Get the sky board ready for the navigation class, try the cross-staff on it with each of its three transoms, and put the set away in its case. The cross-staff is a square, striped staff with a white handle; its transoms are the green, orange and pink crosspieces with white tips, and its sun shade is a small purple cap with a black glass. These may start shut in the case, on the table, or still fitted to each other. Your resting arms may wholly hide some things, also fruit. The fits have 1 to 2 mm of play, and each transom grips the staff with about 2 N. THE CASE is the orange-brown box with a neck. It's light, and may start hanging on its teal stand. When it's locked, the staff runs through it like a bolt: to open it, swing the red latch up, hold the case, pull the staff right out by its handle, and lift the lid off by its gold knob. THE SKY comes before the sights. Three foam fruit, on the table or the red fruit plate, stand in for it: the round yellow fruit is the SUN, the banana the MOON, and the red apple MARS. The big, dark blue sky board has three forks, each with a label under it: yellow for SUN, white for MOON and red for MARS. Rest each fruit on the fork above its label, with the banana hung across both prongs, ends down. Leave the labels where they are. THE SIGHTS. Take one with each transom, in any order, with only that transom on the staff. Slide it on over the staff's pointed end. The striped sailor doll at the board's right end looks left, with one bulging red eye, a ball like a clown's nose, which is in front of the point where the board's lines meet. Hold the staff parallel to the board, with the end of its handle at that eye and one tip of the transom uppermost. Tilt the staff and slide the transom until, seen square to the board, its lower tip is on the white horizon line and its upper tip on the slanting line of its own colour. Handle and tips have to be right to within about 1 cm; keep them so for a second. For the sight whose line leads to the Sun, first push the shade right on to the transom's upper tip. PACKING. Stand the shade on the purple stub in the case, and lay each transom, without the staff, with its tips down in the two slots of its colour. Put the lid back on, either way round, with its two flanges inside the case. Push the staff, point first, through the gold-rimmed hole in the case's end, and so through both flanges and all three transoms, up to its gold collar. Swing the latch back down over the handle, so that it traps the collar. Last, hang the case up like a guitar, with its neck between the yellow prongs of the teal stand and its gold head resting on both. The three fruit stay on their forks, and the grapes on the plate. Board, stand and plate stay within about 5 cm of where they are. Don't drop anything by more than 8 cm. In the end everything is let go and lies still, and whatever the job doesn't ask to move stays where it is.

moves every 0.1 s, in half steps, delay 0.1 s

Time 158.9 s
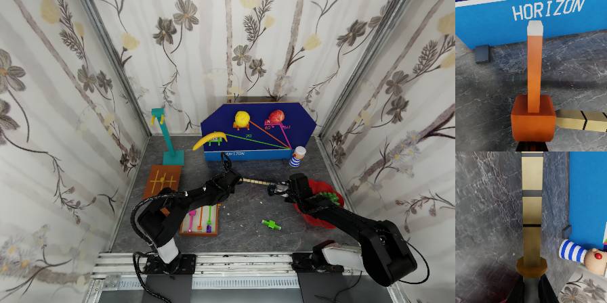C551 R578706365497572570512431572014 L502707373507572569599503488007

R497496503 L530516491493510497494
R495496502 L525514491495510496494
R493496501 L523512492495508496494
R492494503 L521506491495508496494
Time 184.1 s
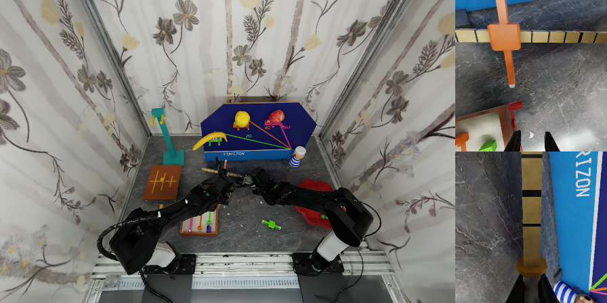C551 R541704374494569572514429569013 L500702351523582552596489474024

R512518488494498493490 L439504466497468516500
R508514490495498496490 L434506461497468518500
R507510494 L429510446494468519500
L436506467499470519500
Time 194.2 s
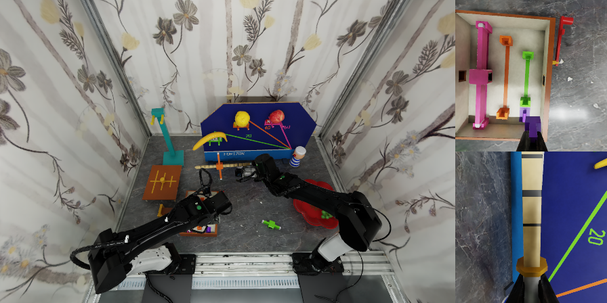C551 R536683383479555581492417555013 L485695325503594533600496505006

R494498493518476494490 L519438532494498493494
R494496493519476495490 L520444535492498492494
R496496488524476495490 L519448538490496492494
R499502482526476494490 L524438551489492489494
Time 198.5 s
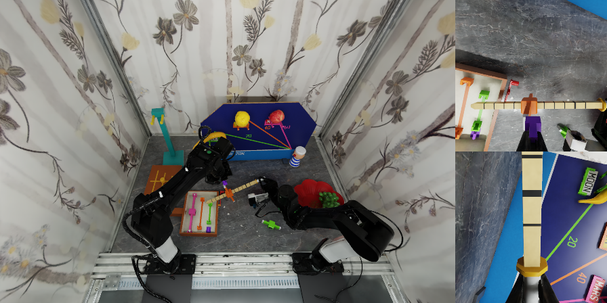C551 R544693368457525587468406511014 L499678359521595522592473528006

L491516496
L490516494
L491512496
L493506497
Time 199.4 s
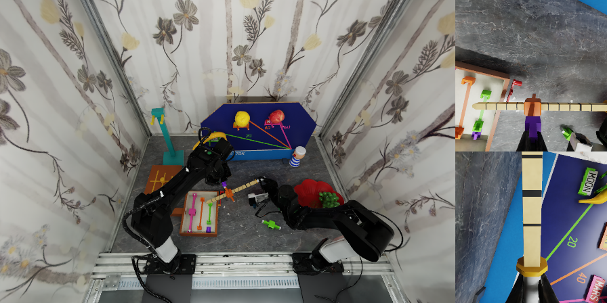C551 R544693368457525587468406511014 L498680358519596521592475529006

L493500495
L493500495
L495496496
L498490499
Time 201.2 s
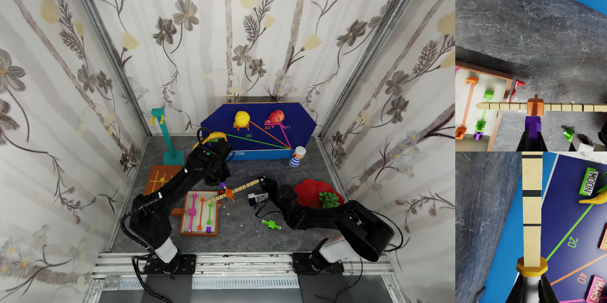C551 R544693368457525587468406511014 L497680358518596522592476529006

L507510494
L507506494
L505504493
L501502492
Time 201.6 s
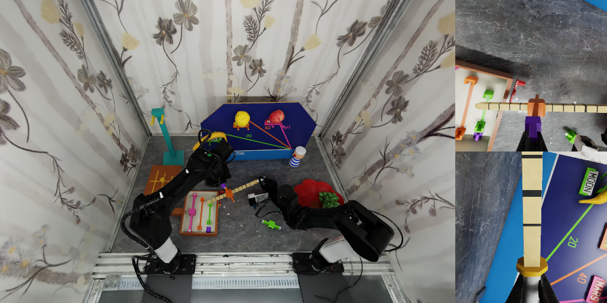C551 R544693368457525587468406511014 L498682357518596522593476530006

L503500493
L508498492
L512498496
L513498501
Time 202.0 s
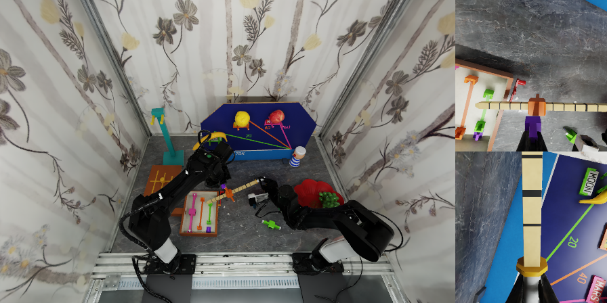C551 R544693368457525587468406511014 L498682356518596522593476529006

L508500506
L505500509
L500502506
L494504504
L499504502
L503504497
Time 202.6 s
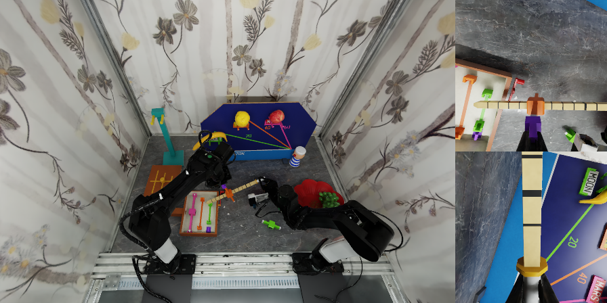C551 R544693368457525587468406511014 L498682356518596522593476529006

L507502499
L513502499
L507506503
L504510506
L504514506
L505522504
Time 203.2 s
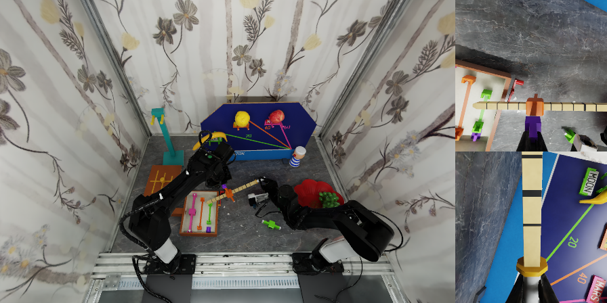C551 R544693368457525587468406511014 L499682357518596523592475529006

L506526500
L508528501
L506520502
R499496502 L506516500
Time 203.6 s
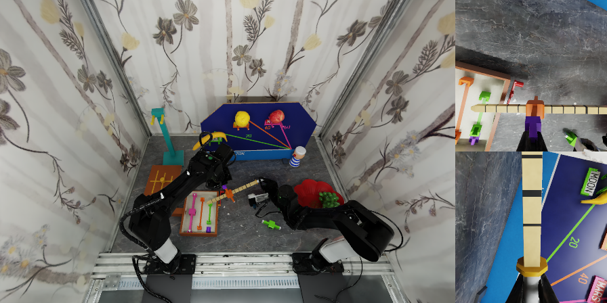C551 R544694368458526587467406512014 L499684357519596523592475529006

R497494501 L504514500
R497494501 L504514500
R497494501 L504514500
R497494501 L504514500
R497494501 L503512497
R497494501 L503512497
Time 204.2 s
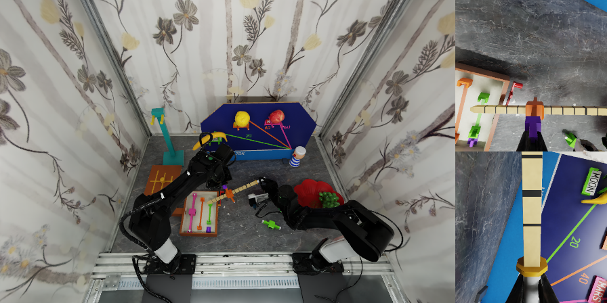C551 R544694368458526587467406512014 L499684357519595524592475529006

R497494501 L503512497
R497494501 L501510498
R499494502 L501508498
R498494504
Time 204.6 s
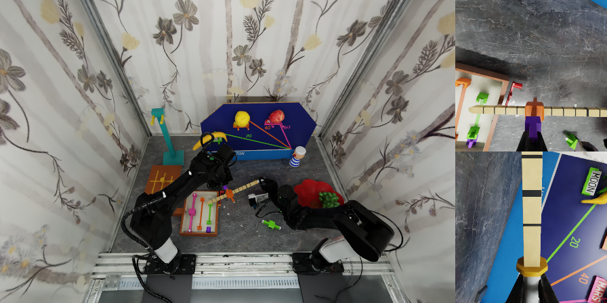C551 R544694368458526587467406512013 L500686357518596523592475529006

R499494502
R497494501
R497494501
R497494501
R497494501
R497494501
R499494502
R499494502
R499494502
R497494501
R497494501
R497494501
R499494502
R499494502
R499496502 L499500497499500502520
R497496501 L499500497499500502520
R499496502 L498500499499500502515
L500496500
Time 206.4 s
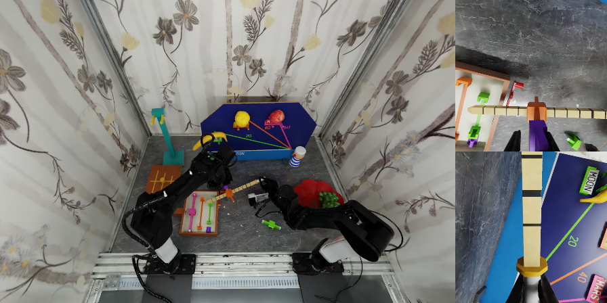C551 R544693368458525587468406511013 L499686357517596522593477530024

L500494500
L500494500
L500496500
L502494501
L494456493
L485418483
L481384477
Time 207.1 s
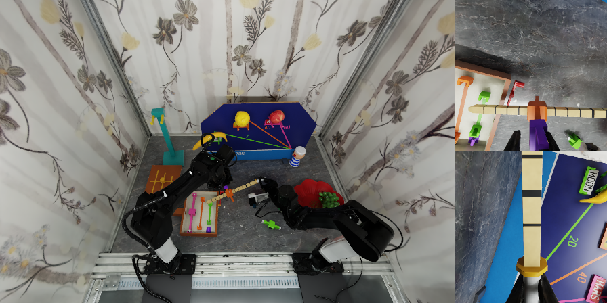C551 R544692369457524587469405511013 L498684356516597520593479530025

R503510497 L479364474506500496500
R504518495497500492490 L480400476
R504520495497500492490 L481438477
R504520495497500492490 L485470483
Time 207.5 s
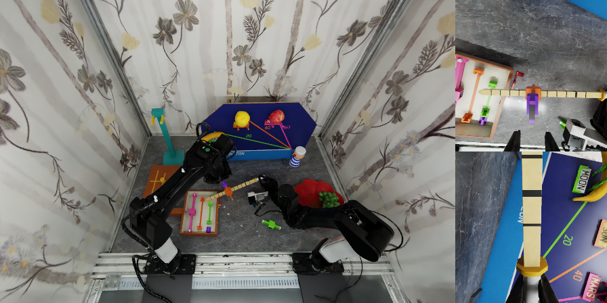C551 R543690369457522587471405509013 L497670354517596521593477530025

R504520495497500492490 L492478492
R504520495496500494490 L498476499506502496500
R504518495496502494490 L501476503507502494500
R506518496496502494490 L502476505507502494500
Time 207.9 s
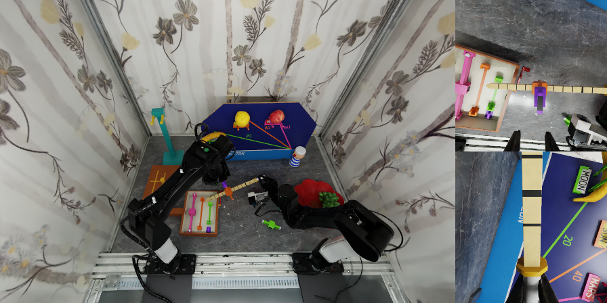C551 R543691369457522587470405509013 L496670352515597519593480531025

R506516496495502496490 L502478505507502494500
R505514498 L501484503506502496500
R503508499 L501492503
R503504499
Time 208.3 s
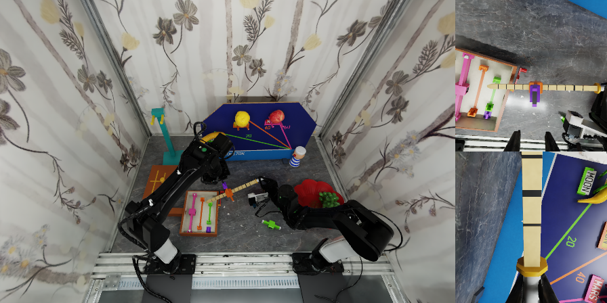C551 R544693368457525587468406511013 L496667352517596522593477529025

L503502503
L503502503
L503502503
L501502503
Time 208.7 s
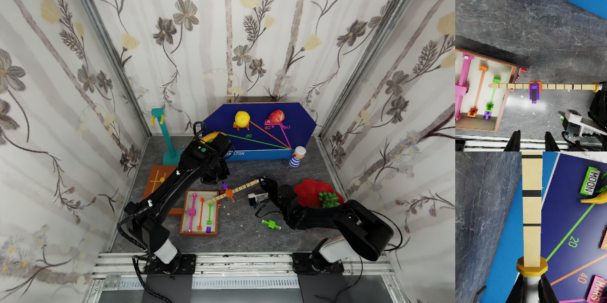C551 R544693368458525587468406512013 L496666352518596522593476529025

L501502503
L501502503
L501504503
L501502503
L501502503
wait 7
R523492518497502507490
R545486536491506516490
R565482551486508522490
R541484537490502520490
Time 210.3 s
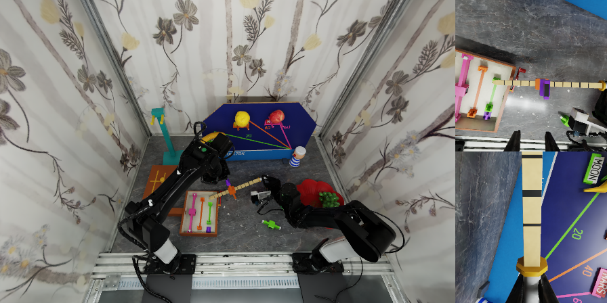C551 R550693372462526589472405515013 L496667352517596522593476529025

R528482536488496523490
R527482539487496525490
R541480552487498531490
R529482540490498524490
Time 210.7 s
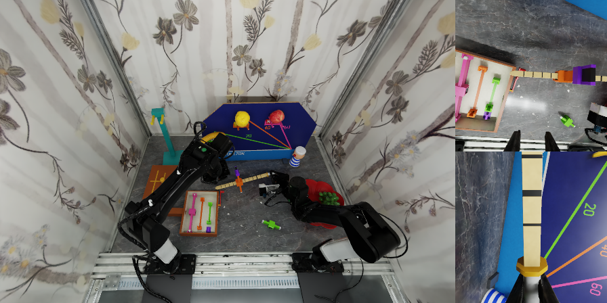C551 R562691379465528589485404524013 L496667352517596522593476529025

R525494539490496524490
R528510542487494527490
R541516552483496530490
R553514559484502532490
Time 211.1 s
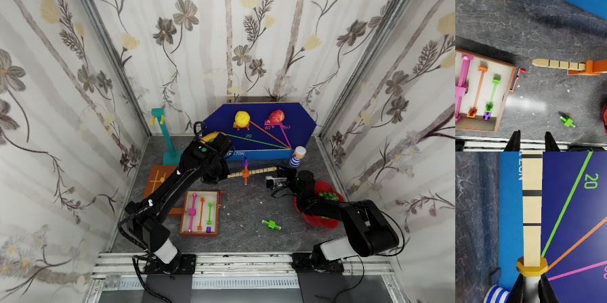C551 R571692386466529589498405530013 L496667352517596522593476529025

R548510557490500535490
R538514553491498533490
R524510541495494526490
R517502537499494523490
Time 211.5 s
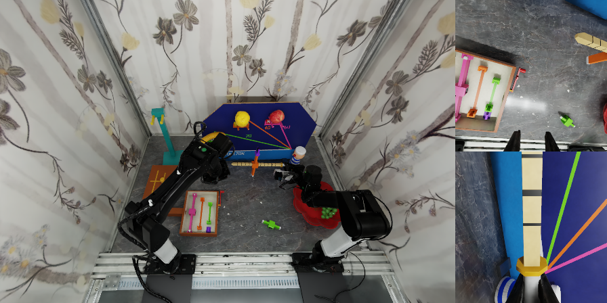C551 R581697393467532589513408538013 L496667352517596522593476529025

R512496533502492520490
R514498534503494519490
R514500530502496516490
R508498527503494514490
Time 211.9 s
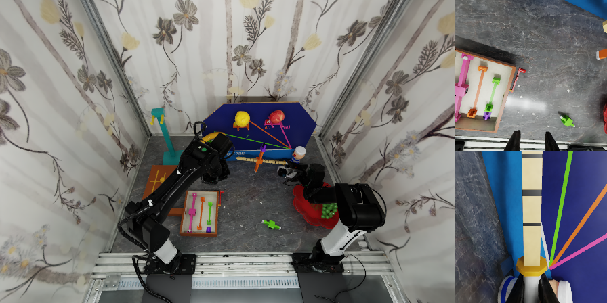C551 R585699397466531589522410539013 L496667352517596522593476529025

R505496524504494512490
R505496524502494510490
R504498521502494510490
R504500521502494510490
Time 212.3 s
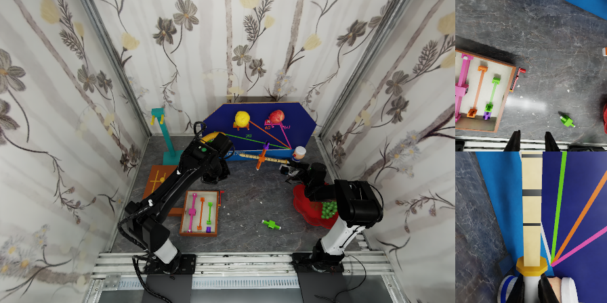C551 R587699399465529589526412539013 L496667352517596522593476529025

R505502519501496509490
R502500516501496507490
R496496514502494505490
R495496511503494503490
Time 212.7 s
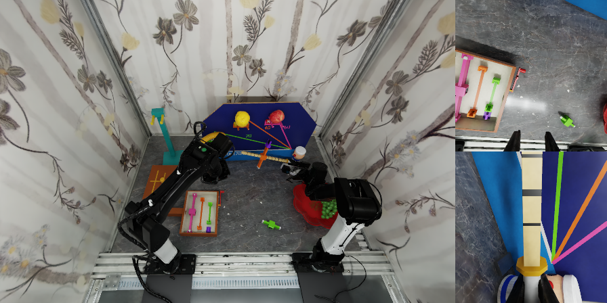C551 R588700400465529589528413540013 L496667352517596522593476529025

R495496511503494503490
R495498511504494502490
R495498511504494502490
R496498509504494502490
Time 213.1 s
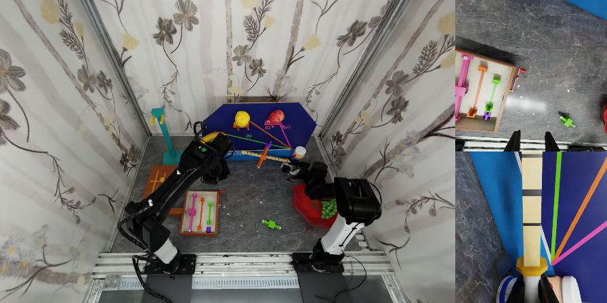C551 R588700401464529589529413540013 L496667352517596522593476529025

R496496505
R497496501
hold
hold
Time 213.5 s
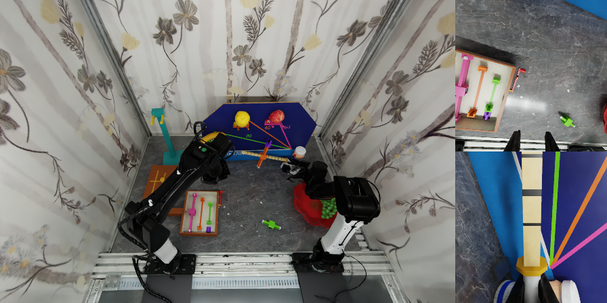C551 R588699401462527588529413539013 L496667352517596522593476529025

hold
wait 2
R504500517513506501490
R506500533525510502490
R505498530525510502490
